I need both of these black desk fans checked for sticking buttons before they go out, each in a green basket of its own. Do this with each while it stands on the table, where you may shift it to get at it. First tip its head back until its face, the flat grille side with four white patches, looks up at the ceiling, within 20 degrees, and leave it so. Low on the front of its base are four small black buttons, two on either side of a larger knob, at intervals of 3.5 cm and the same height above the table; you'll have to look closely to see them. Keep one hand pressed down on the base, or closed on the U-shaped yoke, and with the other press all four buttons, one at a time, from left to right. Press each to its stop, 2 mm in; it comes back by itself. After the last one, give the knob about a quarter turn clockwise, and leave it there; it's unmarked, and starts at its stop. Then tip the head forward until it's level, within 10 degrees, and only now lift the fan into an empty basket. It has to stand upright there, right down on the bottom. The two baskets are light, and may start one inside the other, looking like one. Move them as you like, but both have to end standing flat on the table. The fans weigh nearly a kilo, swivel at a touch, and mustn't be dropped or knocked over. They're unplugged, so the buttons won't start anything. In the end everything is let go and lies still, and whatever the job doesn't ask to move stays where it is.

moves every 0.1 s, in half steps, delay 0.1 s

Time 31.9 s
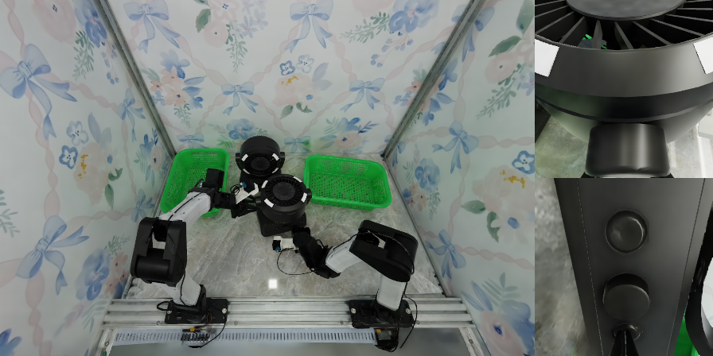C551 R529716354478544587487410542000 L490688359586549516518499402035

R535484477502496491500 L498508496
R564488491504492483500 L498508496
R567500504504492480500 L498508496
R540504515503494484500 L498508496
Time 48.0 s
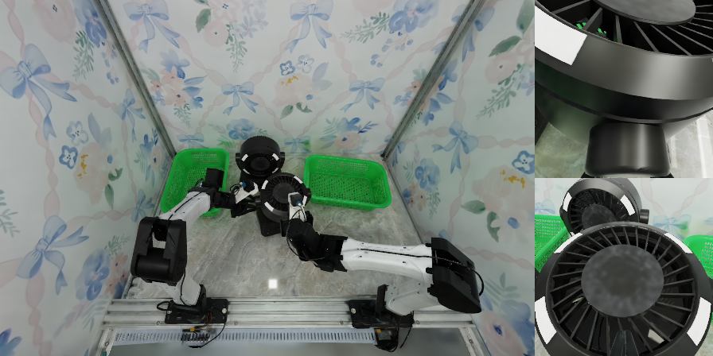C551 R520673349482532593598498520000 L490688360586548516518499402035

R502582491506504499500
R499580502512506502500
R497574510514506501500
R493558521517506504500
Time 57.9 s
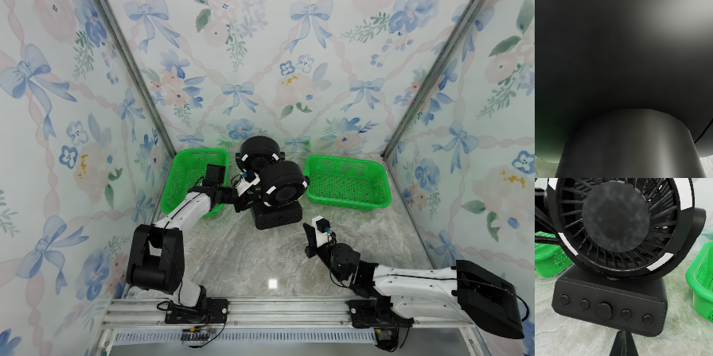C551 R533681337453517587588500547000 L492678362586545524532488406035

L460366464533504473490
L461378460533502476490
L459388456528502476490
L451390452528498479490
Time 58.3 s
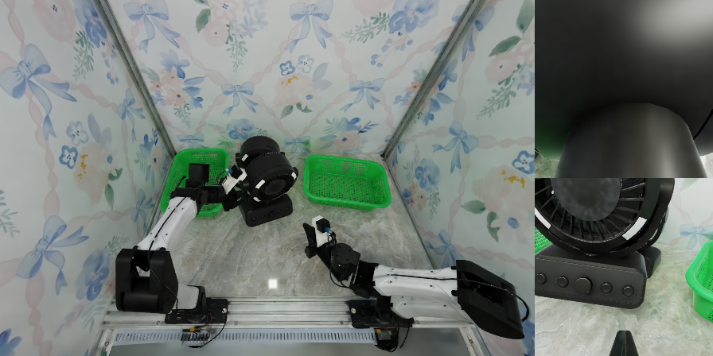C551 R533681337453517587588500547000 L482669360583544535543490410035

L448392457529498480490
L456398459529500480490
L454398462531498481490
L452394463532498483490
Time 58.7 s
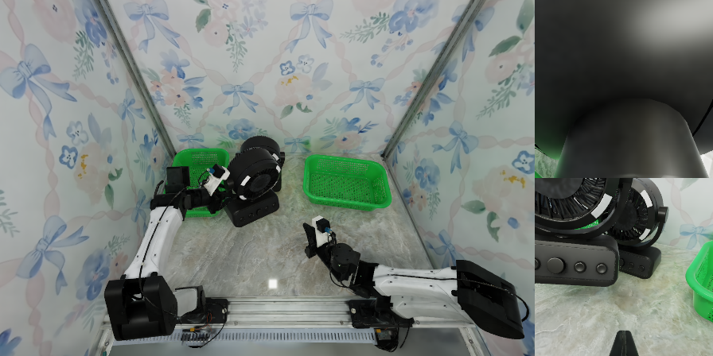C551 R533681337453517587588500547000 L470663356576544547556489418035

L459394468534500484490
L456386474537498486490
L457378483541498488490
L465376486545502490490
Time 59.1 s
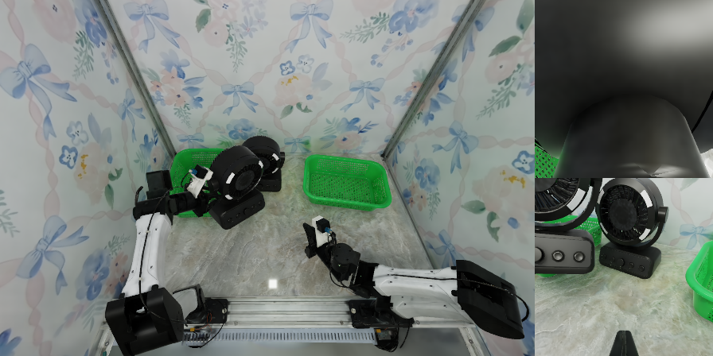C551 R533681337453517587588500547000 L457660353568546557569486429035

L461376497548500493490
L461378504548500495490
L472386503546502494490
L469388516547500497490
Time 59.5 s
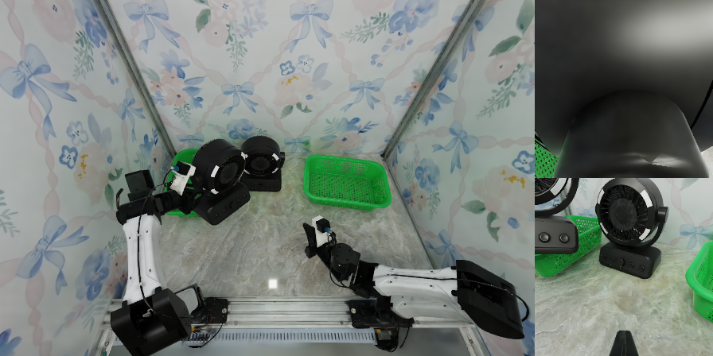C551 R533681337453517587588500547000 L446655354558545568580488441035

L464392528545496498490
L469392531548500501490
L456396550549494507490
L448402563549490509490
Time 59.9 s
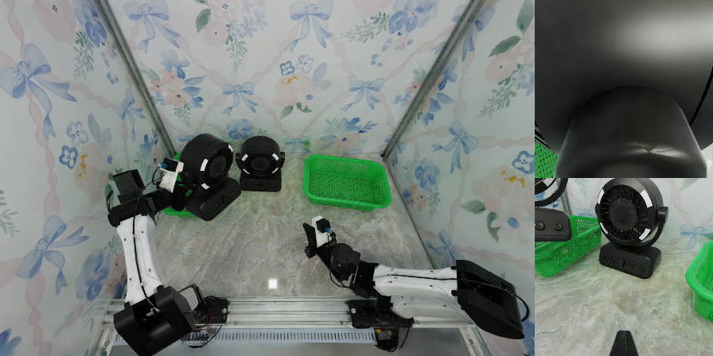C551 R533681337453517587588500547000 L439652356551543575585485450035

L451408563547490513490
L447412573547486515490
L447414580547484518490
L451412581549486519490
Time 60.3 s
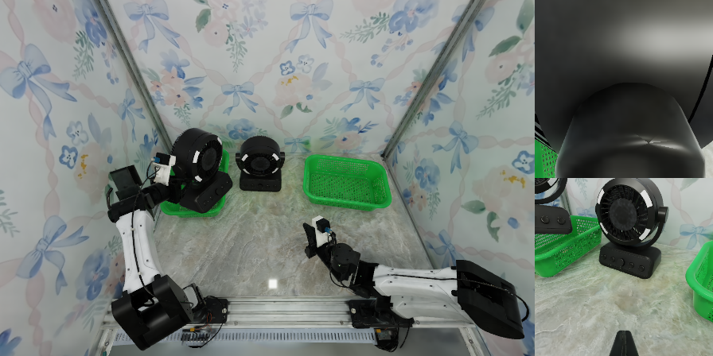C551 R533681337453517587588500547000 L432653364542543580591484461035

L452418590549484522490
L459420593549486522490
L466416591549488522490
L471416585549490522490
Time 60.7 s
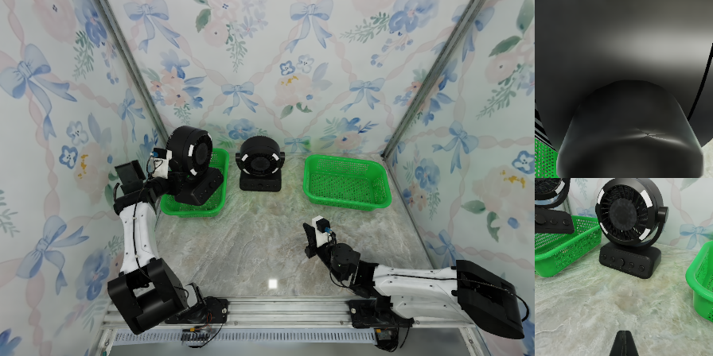C551 R533681337453517587588500547000 L425658374530545584595485474035

L473410576549492522490
L476402571551496524490
L478394565553498523490
L481384557555500525490
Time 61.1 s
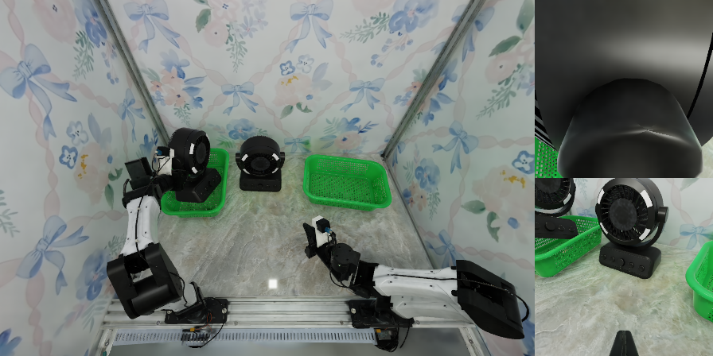C551 R533681337453517587588500547000 L423664380523550584597484482035

L484378554558502524490
L487374554558504524490
L488374555558504524490
L488378555558504524490
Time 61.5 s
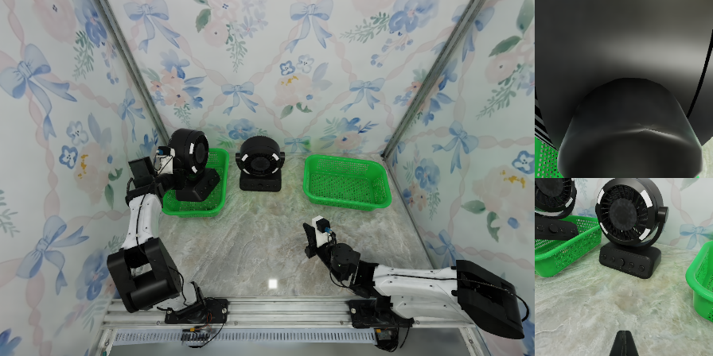C551 R533681337453517587588500547000 L421667383520551584598484486035

L487378554555504525490
L485376553558504524490
L486372548558506524490
L487366547558506524490
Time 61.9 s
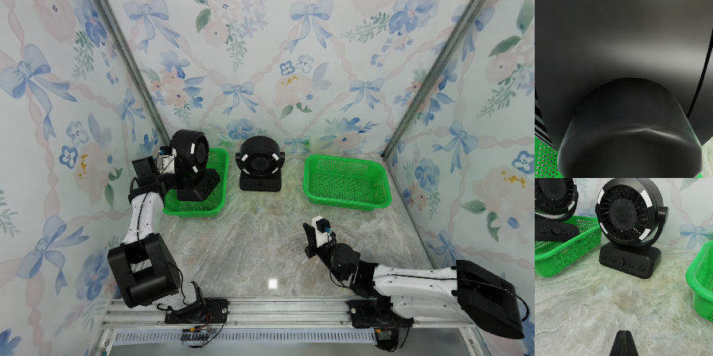C551 R533681337453517587588500547000 L421669385519552583598484488035

L490364544559508526490
L491362542558508524490
L491362542558508524490
L491362542558508524490
L490364541558508524490
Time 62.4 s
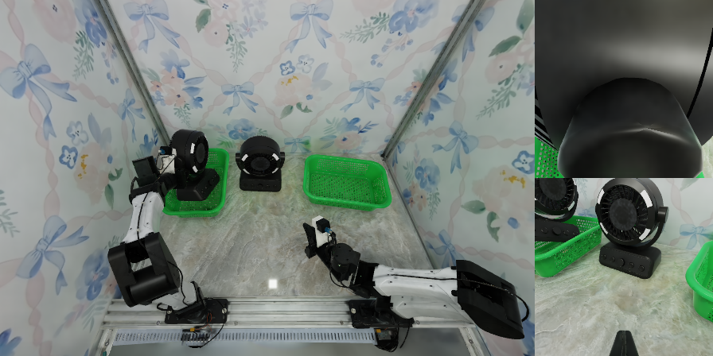C551 R533681337453517587588500547000 L421669385518552584598484488035

L491370539556508523490
L493382533552508522490
L496400527544506518490
L495418519537504515490
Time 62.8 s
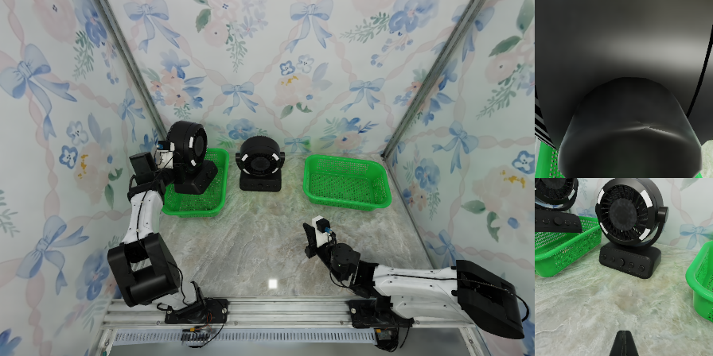C551 R533681337453517587588500547000 L420662389518544588598490485035

L493432515531502513490
L493442512525500510490
L493452512522498508490
L493462512518498507490
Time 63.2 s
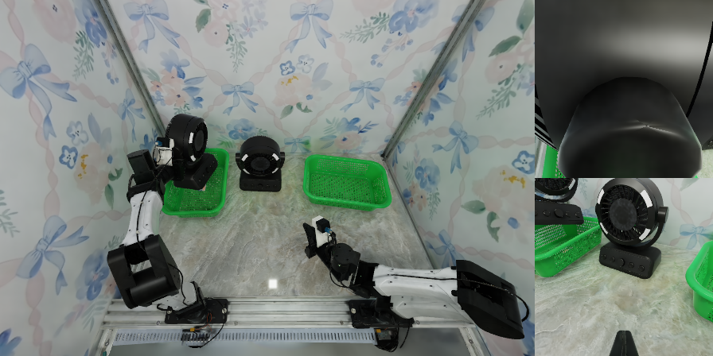C551 R533681337453517587588500547000 L421657390520537591598494481035

L491472511515496507490
L491478511512498505490
L491478511512498505490
L491478511512498505490
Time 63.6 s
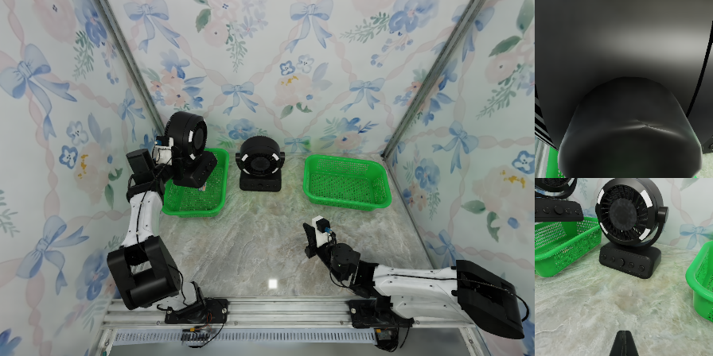C551 R533681337453517587588500547000 L421655390519536591598495481035

L494478511512498505490
L494478511512498505490
L494478511512498505490
L494478511512498505490
L494478511512498505490
L492478509512498505490
L492478509512498505490
L494498513514492509490
L496518517515488510490
L492546519517482511490
L496566517515480513490
L496572517517482511490
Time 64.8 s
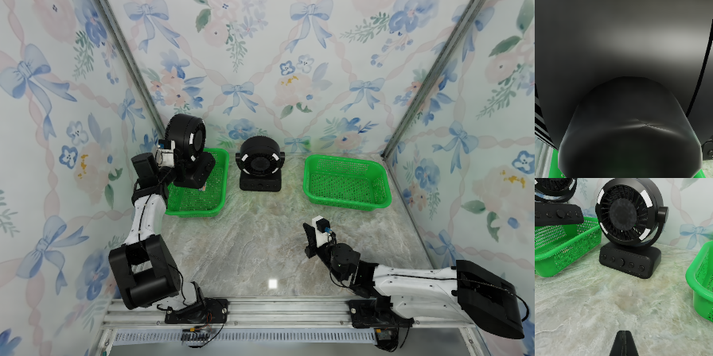C551 R533681337453517587588500547000 L421661391514534593599497486035

L492568519518482512490
L487550523520484511490
L483540527521488509490
L482532524521490509490
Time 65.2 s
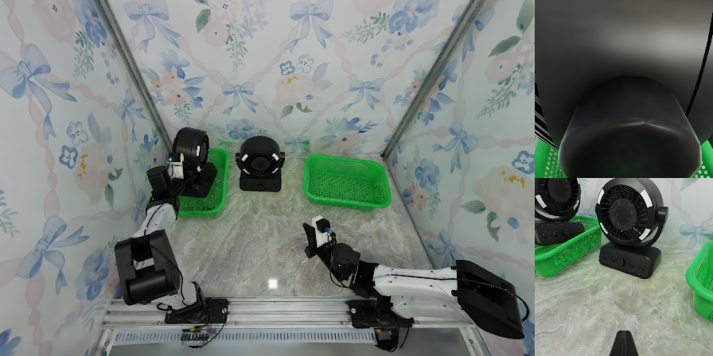C551 R533681337453517587588500547000 L422675390508536593600499492035

L486530520519492508490
L490532510521494507490
L493536499522496505490
L493542489525498505490
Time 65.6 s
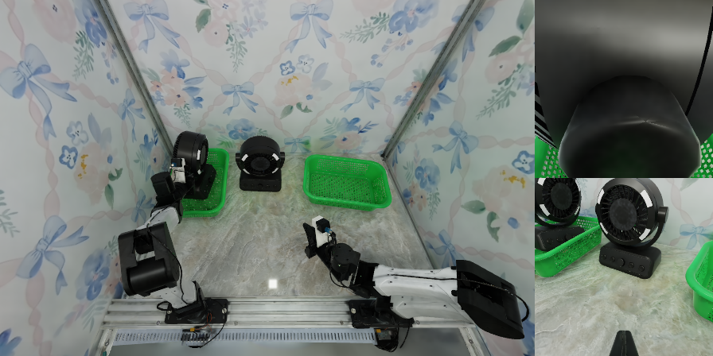C551 R533681337453517587588500547000 L421681391506532594600501494035

L493544484526498503490
L497540482530500501490
L497540479528500500490
L496542476526500500490
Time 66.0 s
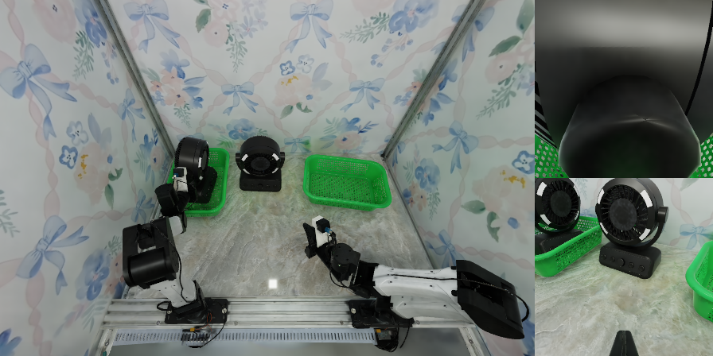C551 R533681337453517587588500547000 L422688389506524597600501494035

L498542475521500499490
L499544473518500500490
L500546472516500500490
L500538474510498500490
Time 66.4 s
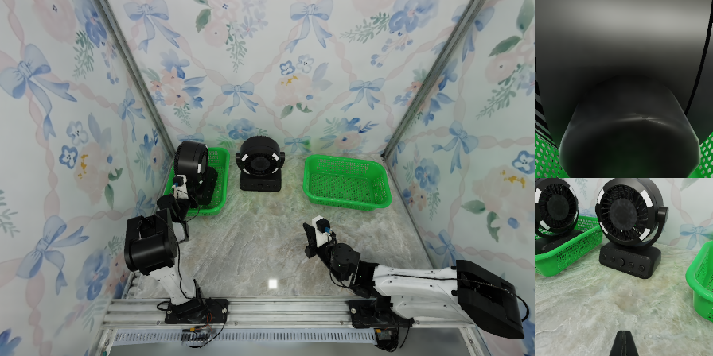C551 R533681337453517587588500547000 L421692387507514599600500493035

L502530478
L502526481
L501528483
L501528483
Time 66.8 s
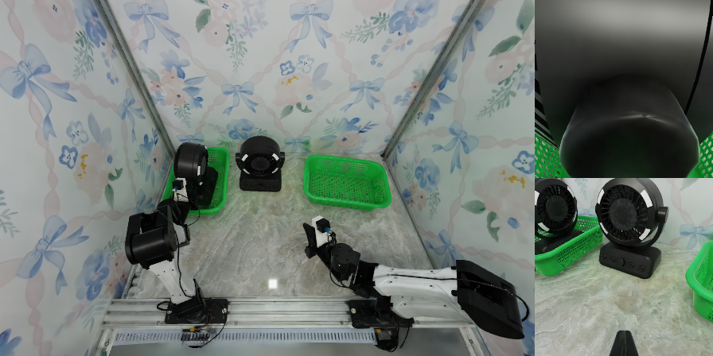C551 R533681337453517587588500547000 L421693386507510599600500493035

L501528483
L500526484
L499526489
R500502513501496498500 L499526492494498501490
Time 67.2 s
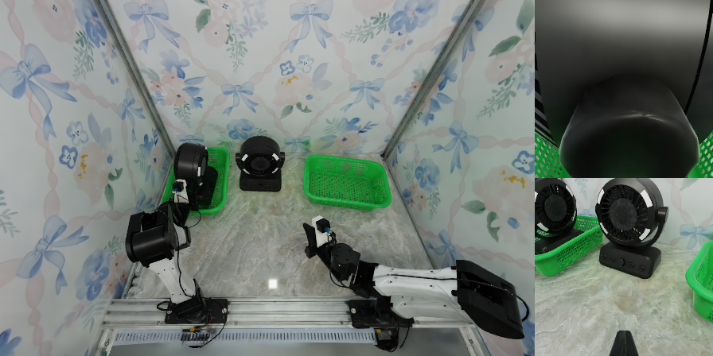C551 R533681337453517587588500547000 L422693385507507600600501493035

R501502524501494498500 L498526493493498499490
R500502544501486498500 L498512496491498498490
R495498556501480498500 L498498499491498498490
R485494568503470500500 L498498499490498500524
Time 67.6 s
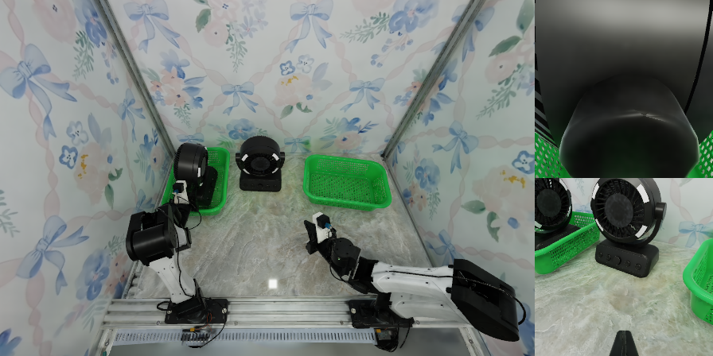C551 R536684342453519586588499548000 L422693384507506600600502493035

R474484572506462502500 L498498499490498500524
R468472549508466506500 L500498500493500499522
R466466547511462506540 L497508482488500495500
R467466556511460506540 L496512463484500494500
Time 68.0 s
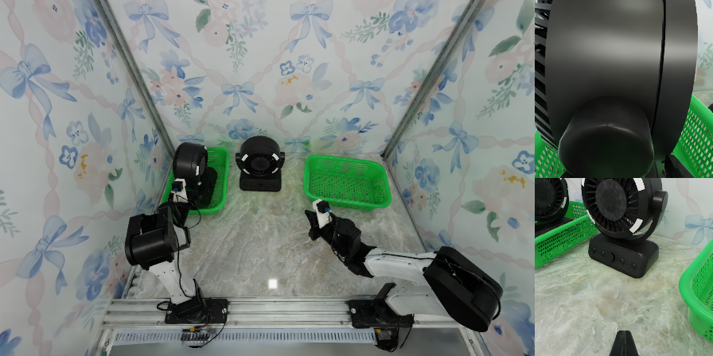C551 R537687354445523581583500556008 L421689384506502600600504494057

R477472553510470503540 L498516465482500493500
R478476555509468502537 L504534454475500490500
R475478555509462502529 L508560447465500486500
R481478549509470502511 L506576455460500483500
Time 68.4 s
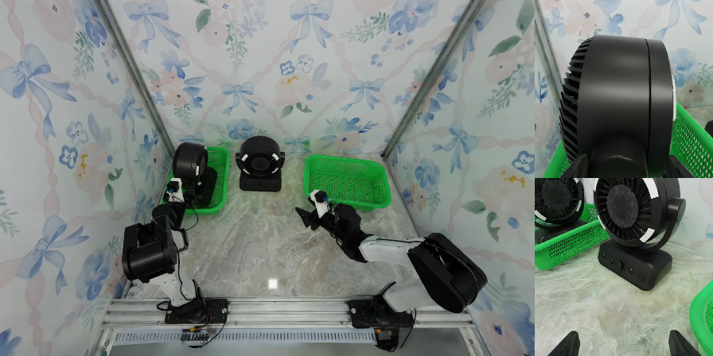C551 R535686364435522573575501566071 L421678379506493600599509494057

R484484554507470501500 L527576460457500483500
R481488554506466499500 L552586465448502481500
R483488548506470499500 L547596469447500480500
R491496549503472497500 L559596482446498481500
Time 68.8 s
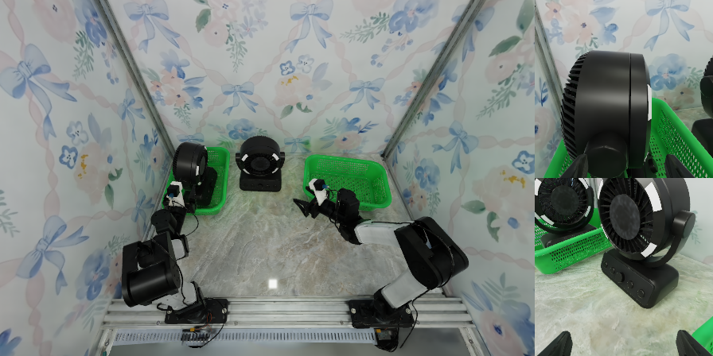C551 R534685375427520565566500575077 L426673372509492599599510492057

R488502539500470497500 L560606493438494480500
R489506548498472496500 L565612494434494482500
R492508550498474496500 L561604498435492485460
R493512546498472496500 L555602509435490488460
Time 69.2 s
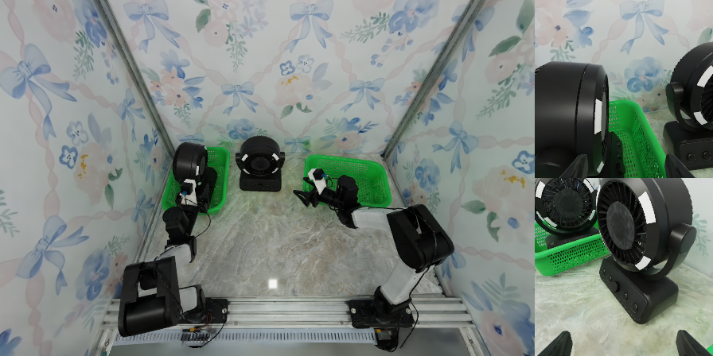C551 R533684384420519557558499582077 L440670371514496599599508487048

R493512549498472496500 L561594517435490491461
R496512530495478496500 L535594508441488493481
R496512530495478496500 L532590508441488496495
R496512533495476496500 L538586511440488497500
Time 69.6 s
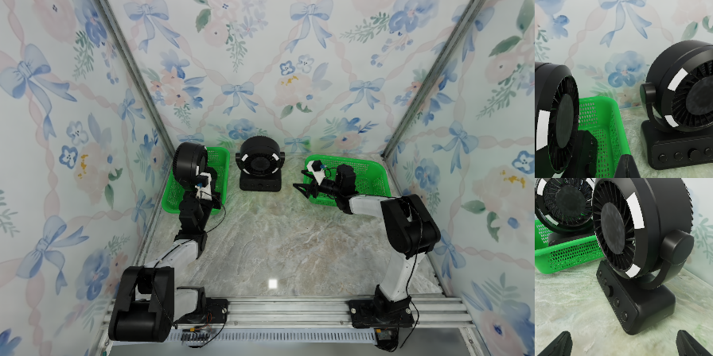C551 R532684392415520549549498587077 L452670375516504599599504484000

R496514551495476496500 L557576519440492500500
R502516535495482496500 L539584509443492503500
R501520530493480496500 L532598508439490504500
R499518533493478496500 L538604508437490507500
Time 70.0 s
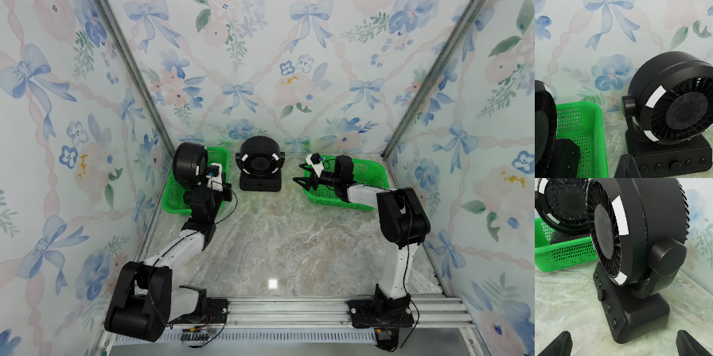C551 R532684400411521541542497591077 L461665379517508598598501483000

R499516548494476498500 L560592516437494507500
R502518533494482498500 L539590506444494508500
R504522524493482496500 L533590504443492510500
R501522524490480497500 L537594502440492513500
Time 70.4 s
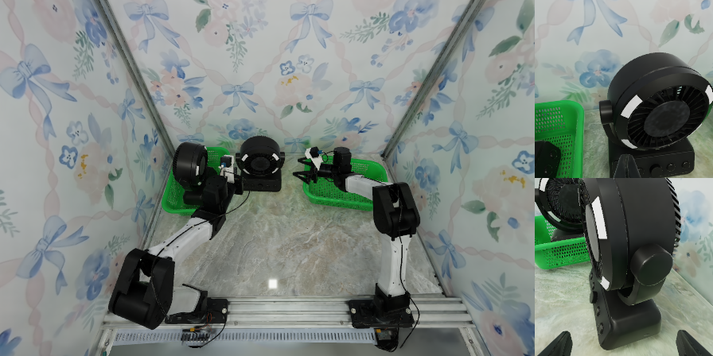C551 R532684408408521534534496594077 L472663384519516597598498481000

R499518538493480496500 L560586508440494513500
R504518524491484498500 L539588496446494515500
R505524512488486498500 L529594493445492517500
R503524505488486498500 L522598489445492519500
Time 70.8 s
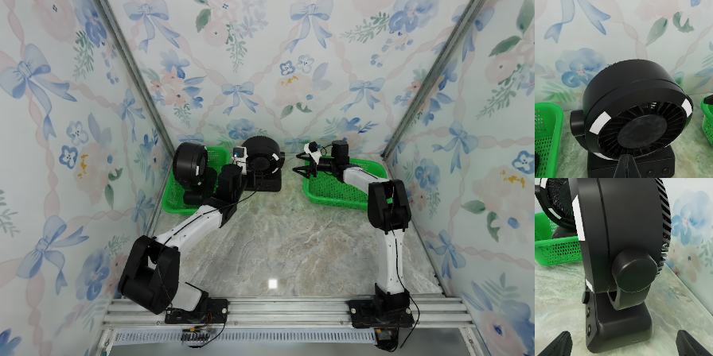C551 R531685414406522527527495596077 L482660388521522595598495479000

R501520511491488498500 L529592493446492518500
R504518508493490499500 L527590489448494519500
R505518504493492499500 L513594485451492519500
R505516504492492501500 L505594481452492520500
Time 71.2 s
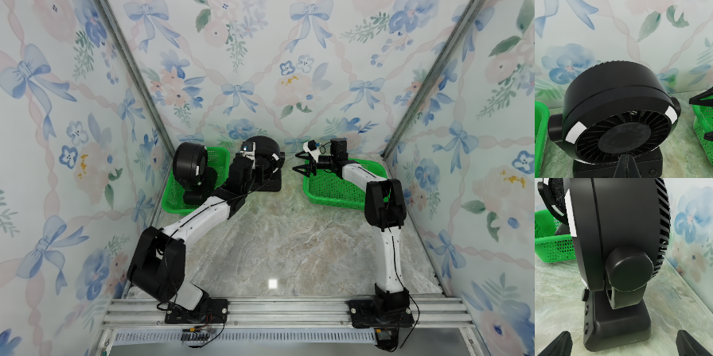C551 R531686416406523523523496597077 L490659391522527594598494479000

R505514504492492501500 L501596480454492521500
R505514504492494501500 L501592480457494521500
R506514502493494499500 L499590479457494521500
R506514502493494499500 L497590479457494521500
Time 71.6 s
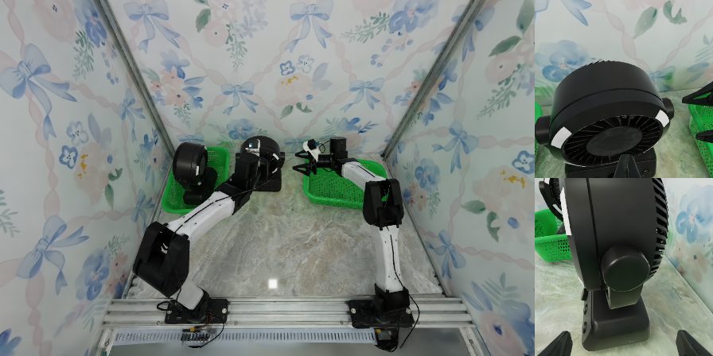C551 R531686418405524522521497598077 L494658392522531593598493479000

R506514502494494501500 L497588479457494521500
R506514499493494502500 L495590478459494521500
R506516499493496502500 L490592474459494521500
R504514498493496502500 L486594473461494522500
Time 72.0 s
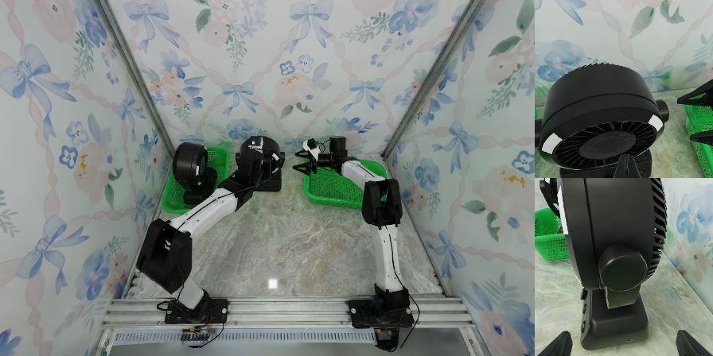C551 R531686418405524520520497598077 L496658393522532592598493479000

R504512498494496501500 L483592473461494522500
R504510498494496501500 L483590473462494521500
R504510498494496501500 L483588473462494521500
R504512498494498501500 L483588473462494521500
